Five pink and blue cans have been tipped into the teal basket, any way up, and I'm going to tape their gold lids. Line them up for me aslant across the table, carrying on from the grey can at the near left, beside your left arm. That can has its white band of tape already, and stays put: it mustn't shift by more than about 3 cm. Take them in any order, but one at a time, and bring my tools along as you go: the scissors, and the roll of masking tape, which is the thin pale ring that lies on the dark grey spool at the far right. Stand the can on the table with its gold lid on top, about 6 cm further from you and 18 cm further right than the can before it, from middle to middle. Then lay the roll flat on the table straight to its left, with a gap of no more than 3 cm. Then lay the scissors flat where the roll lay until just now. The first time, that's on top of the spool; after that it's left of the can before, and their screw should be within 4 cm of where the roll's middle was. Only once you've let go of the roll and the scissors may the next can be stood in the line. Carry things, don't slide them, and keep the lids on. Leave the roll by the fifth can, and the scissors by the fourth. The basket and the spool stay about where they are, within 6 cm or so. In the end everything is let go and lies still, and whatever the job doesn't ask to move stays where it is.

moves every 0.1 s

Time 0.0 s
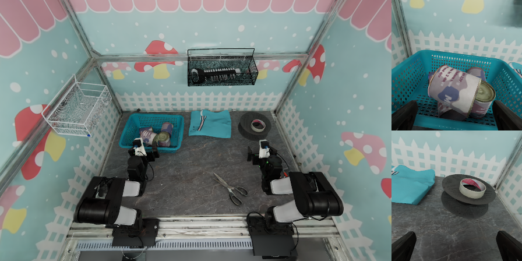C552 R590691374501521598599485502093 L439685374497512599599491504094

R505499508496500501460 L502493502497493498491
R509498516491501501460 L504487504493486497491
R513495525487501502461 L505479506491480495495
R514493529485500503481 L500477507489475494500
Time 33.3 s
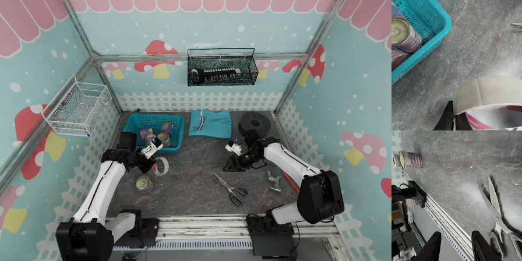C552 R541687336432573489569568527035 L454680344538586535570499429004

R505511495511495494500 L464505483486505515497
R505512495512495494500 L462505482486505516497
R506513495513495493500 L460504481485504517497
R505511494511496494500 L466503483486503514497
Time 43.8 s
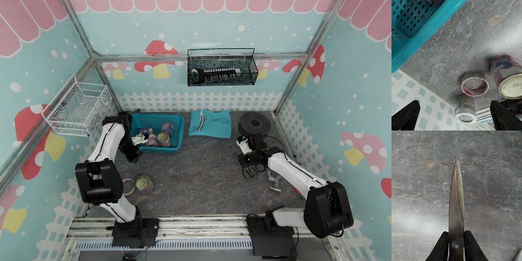C552 R566697357485591539594501534016 L422684354487599498574508433088

R511476540508511502490 L512497513501497497500
R514478542507512502490 L513499515500497496500
R518476549507515502490 L517498520501498496500
R514478541508512502490 L513500516501498497500
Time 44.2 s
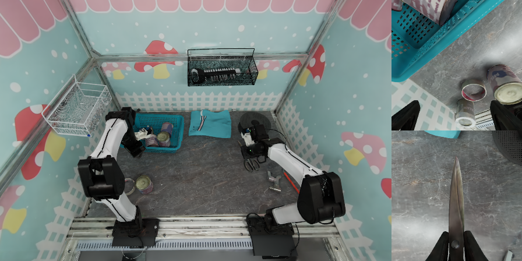C552 R572694367490591541598500522016 L426682359489599500575508434088

R514479541509512502490 L513500515501498497500
R516481543508513502490 L514501517501497496500
R521480551508516502490 L517501522501498496500
R516481543509513501490 L513502517501498497500
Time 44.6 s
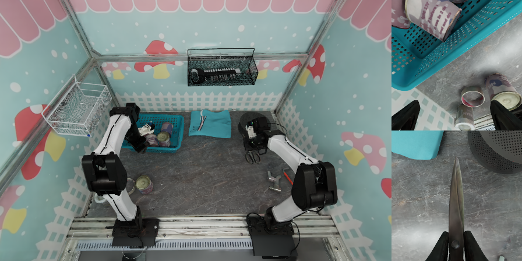C552 R577693377496591542600500509016 L431680365492600503575508434088

R516482542509513501490 L513504517501498496500
R518483543508514501490 L514505518501497496500
R522483552508516501490 L517505524502498496500
R519484543509513501490 L514505519501498497500
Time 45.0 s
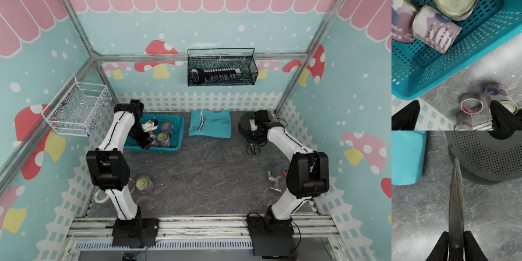C552 R583692387502591542600500496016 L435680370495600505576507435088

R519487541509513500490 L514507519501498496500
R519488542508514500490 L513508520501498496500
R523488551509516500490 L516509524502498495500
R519488543509513500490 L514509519501499496500
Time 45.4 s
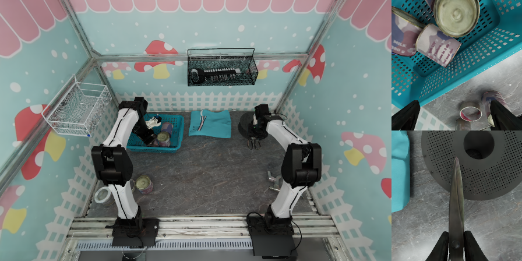C552 R589693397508590542599499483016 L439680376498600506577505436088

R520489540509514500490 L514510520502499496500
R521490541508515500490 L515510523503498496500
R524491550509517500490 L517512527503498495500
R521492541508513499490 L514511523503498496500
